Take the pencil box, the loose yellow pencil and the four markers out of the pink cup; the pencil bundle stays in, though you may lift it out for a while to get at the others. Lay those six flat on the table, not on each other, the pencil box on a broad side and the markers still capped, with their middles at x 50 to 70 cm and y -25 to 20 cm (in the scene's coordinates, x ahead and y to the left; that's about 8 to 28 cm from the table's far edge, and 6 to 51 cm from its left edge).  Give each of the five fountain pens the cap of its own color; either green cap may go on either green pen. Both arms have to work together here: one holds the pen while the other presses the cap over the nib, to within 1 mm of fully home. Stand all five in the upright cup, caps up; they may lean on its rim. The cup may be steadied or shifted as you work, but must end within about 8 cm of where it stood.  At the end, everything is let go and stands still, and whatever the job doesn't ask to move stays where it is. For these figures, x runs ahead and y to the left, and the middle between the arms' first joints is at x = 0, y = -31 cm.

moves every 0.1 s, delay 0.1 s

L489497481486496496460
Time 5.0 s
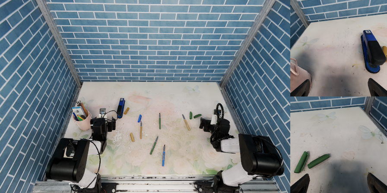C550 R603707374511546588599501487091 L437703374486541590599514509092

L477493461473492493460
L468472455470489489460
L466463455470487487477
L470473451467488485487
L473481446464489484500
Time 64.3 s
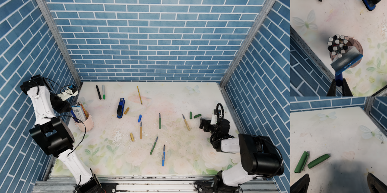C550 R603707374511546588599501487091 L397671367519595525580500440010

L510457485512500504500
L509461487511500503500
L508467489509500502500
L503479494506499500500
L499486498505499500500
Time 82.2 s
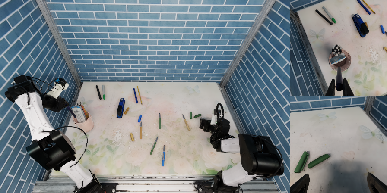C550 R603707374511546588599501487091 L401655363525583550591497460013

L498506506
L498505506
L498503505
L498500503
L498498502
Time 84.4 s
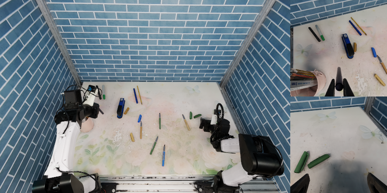C550 R603707374511546588599501487091 L438664369516567573597503475013

L518504561520477499500
L519505560520477499500
L520503558521478498500
L520502557521478498500
L520501556521478498500
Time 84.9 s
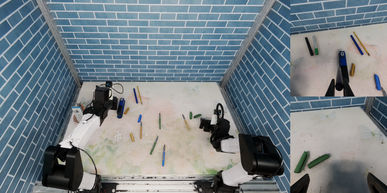C550 R603707374511546588599501487091 L454673390506556582599504490013

L521500556521479498500
L522493558523479498500
L523487558524480498500
L524489557524481497500
L526493555522482496500
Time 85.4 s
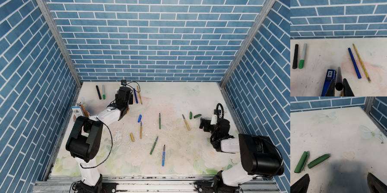C550 R603707374511546588599501487091 L470684410494545589600504505013

L516509543517484497500
L506522532513487499500
L495536512502489499507
L492544500494491498500
L492541489486492497500
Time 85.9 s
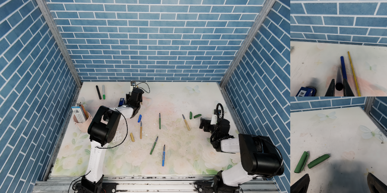C550 R603707374511546588599501487091 L480697423487537592599501514013

L493552479476494497500
L493561478472496498500
L491570476469497499500
L491573476470498501500
L491574476471499502500
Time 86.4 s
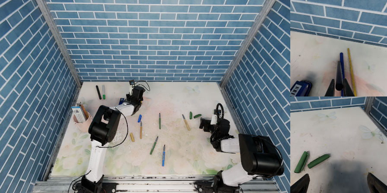C550 R603707374511546588599501487091 L481699424486546588598492519013

L489569476474499504500
L487557478478498505500
L486541483484498505500
L485527488490497504500
L485519491493496504500
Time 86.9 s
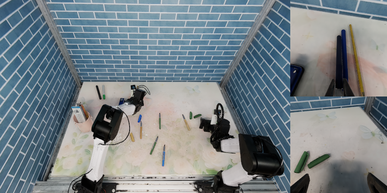C550 R603707374511546588599501487091 L482714419490563577598495518013

L485517492494496504500
L485517492494496505500
L486515493495497505500
L488514494496497504500
L490511495497497504500
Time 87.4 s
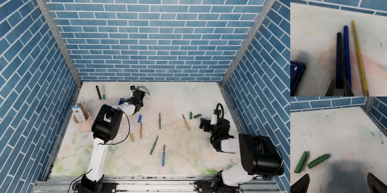C550 R603707374511546588599501487091 L481715418488565575598496519013

L492508496497498503500
L495505497
L498502499
hold
L502499501
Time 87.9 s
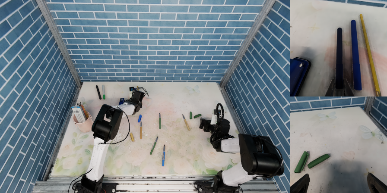C550 R603707374511546588599501487091 L478718417484567572598500521013

L502498501
L502498501
L502498501
L502498501
L502498501
L502498501
L502498501
L502498501
L502498501
L502498501
L502498501
L502498501
L502498501501500499514
L502498501501500499509
L502498501
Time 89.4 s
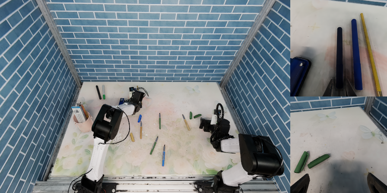C550 R603707374511546588599501487091 L478719417484568572598500521021

L502498501
L501498502
L501498502
L501497502
L502481497500501500500
L502464492498501501500
L500446489499501501500
L499425491502500499500
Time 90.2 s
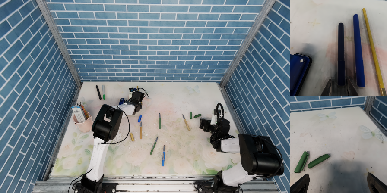C550 R603707374511546588599501487091 L477719414483570569598503521022

L489420485505499497540
L478429476504498496540
L465447463500498497529
L457464455496497498510
L452471453494497499505
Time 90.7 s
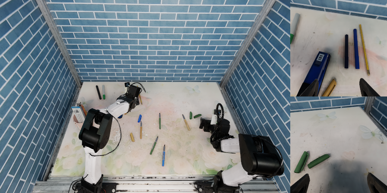C550 R603707374511546588599501487091 L471698406485570570598499522068

L453471452494498499500
L456468452495499498500
L457467451495499499500
L458469450495500499500
L459472449494500499500
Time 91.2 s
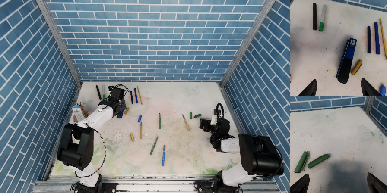C550 R603707374511546588599501487091 L452689388482575564596498528070

L459475448493501499500
L459476447493501499500
L460477446493501500500
L462477445493502499500
L463478446493502499500
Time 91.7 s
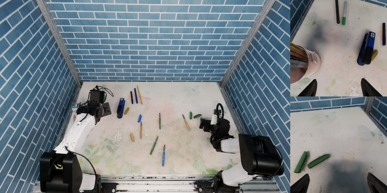C550 R603707374511546588599501487091 L434679370481579559594497534070

L464478446493503499500
L465478450493503500500
L467476454495503500500
L476476466497504501500
L485477475499505502500
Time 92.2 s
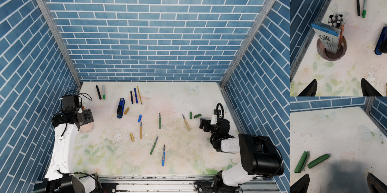C550 R603707374511546588599501487091 L415673352479583551592498540070

L497482485500506502500
L502486491501506502500
L503487495502505501500
L502486496503503502500
L501485497504502502500
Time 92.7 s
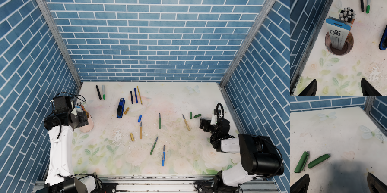C550 R603707374511546588599501487091 L413671348481585549593500537070

L501485497504502502500
L501486498503502502500
L500491499
L500497499
hold
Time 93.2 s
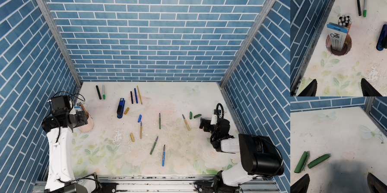C550 R603707374511546588599501487091 L413667347480583552594500535070

hold
hold
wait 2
L496502509508503501500
L493504517515506502500
L490505524521509504500
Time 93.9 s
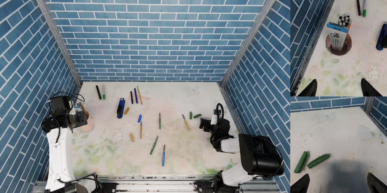C550 R603707374511546588599501487091 L413668347481582554594500534070

L490502531524512505500
L490497536527514507500
L490493539529514508500
L491491539530515508500
L491487539531515508500
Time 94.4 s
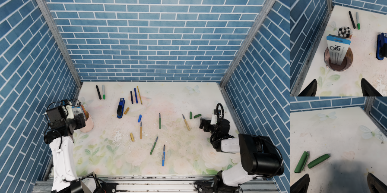C550 R603707374511546588599501487091 L408674354485566573597495524070

L490486538532515509500
L491488538531515509500
L494493535527513508500
L498493531522511507500
L500490524518508507500
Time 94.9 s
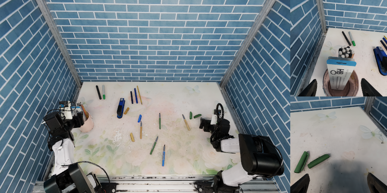C550 R603707374511546588599501487091 L404676365493542590599495510070

L501491518514506505500
L502496514510504504500
L503502511506503502500
L504506509504502501500
L504508508503502500500
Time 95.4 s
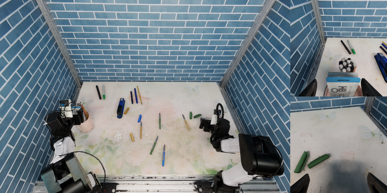C550 R603707374511546588599501487091 L402675371496531595600500505070

L505509508503502500500
L505510507
L505507505
L504504504
L504503503
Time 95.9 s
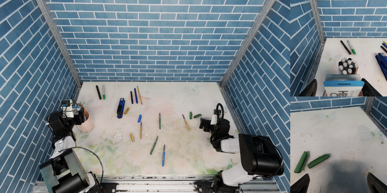C550 R603707374511546588599501487091 L402677373496530595600500504070

L504504503
L504505502
L505505502
L504505501
L502502501
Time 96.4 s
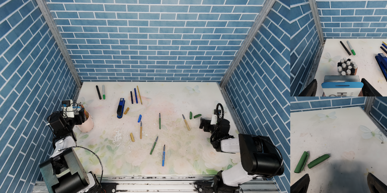C550 R603707374511546588599501487091 L403678373497529596600500503070

hold
hold
hold
hold
hold
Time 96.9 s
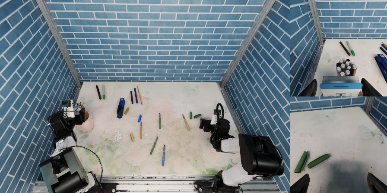C550 R603707374511546588599501487091 L403678374497528596600500503070

L501501500499500500466
L500501500499500500466
L500501500499500500483
L499501499499499500493
L499501500499499500492
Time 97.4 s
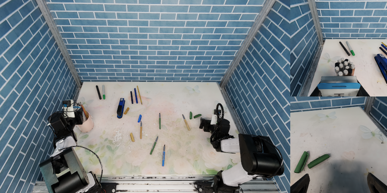C550 R603707374511546588599501487091 L404678374497528596600500503045

L499501500499499500492
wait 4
L502491487497501498490
L504481475495501496490
L505466466495501496490
L504452466498502498490
L504440466501503500490
L504437465502503501490
